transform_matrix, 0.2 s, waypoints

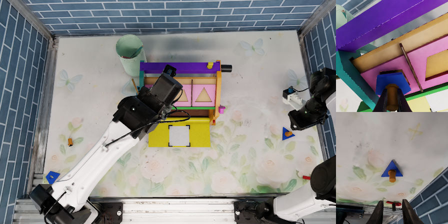R 303 -438 98, -23 -10 -97, 34 -94 1, 26. L 380 68 213, 53 -1 -85, -39 -89 -23, 14. Camera 154 18 868, 26 2 -97, -1 -100 -2
right matrix: 0.910 0.344 -0.231 0.303 0.331 -0.939 -0.097 -0.438 -0.250 0.012 -0.968 0.098; gripper: 0.026
left matrix: 0.752 -0.392 0.530 0.380 -0.457 -0.890 -0.011 0.068 0.476 -0.234 -0.848 0.213; gripper: 0.014

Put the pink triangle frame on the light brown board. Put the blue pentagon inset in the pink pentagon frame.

left matrix: 0.755 -0.403 0.516 0.381 -0.466 -0.885 -0.009 0.068 0.460 -0.234 -0.856 0.206; gripper: 0.000
